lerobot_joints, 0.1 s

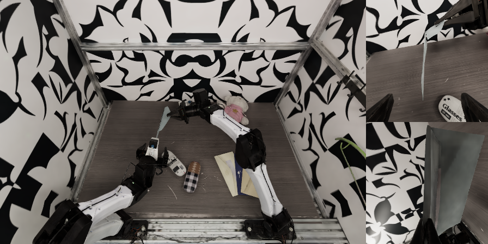R joints 30 143 128 -18 -57 81, 477 124 199, 0 96 -29, -30 -28 -91, 1. L joints -34 63 17 30 -28 0, 313 187 158, 96 -9 -27, -13 -98 -14, 88. Camera -123 66 904, 62 -1 -78, 0 -100 1
{"right_j1.pos": 30.3, "right_j2.pos": 143.0, "right_j3.pos": 128.5, "right_j4.pos": -17.5, "right_j5.pos": -56.6, "right_j6.pos": 80.5, "right_grip.pos": 1, "left_j1.pos": -33.7, "left_j2.pos": 62.6, "left_j3.pos": 16.7, "left_j4.pos": 29.6, "left_j5.pos": -28.3, "left_j6.pos": 0.4, "left_grip.pos": 100}

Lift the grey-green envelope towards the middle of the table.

{"right_j1.pos": 30.1, "right_j2.pos": 144.8, "right_j3.pos": 130.1, "right_j4.pos": -15.4, "right_j5.pos": -55.9, "right_j6.pos": 81.3, "right_grip.pos": 0, "left_j1.pos": -33.7, "left_j2.pos": 62.6, "left_j3.pos": 16.7, "left_j4.pos": 29.6, "left_j5.pos": -28.3, "left_j6.pos": 0.4, "left_grip.pos": 100}
